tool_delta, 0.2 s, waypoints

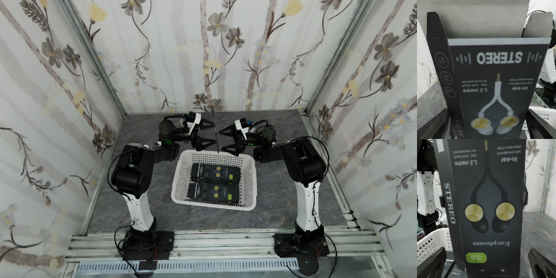R 52 679 521, -99 -10 -9, -10 10 99, 94. L 9 622 515, 100 -8 -2, -2 -1 -100, 89. Camera 883, -1 79 61, 100 2 0

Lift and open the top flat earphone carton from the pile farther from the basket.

R500496506501500500501 L499501502500500499499
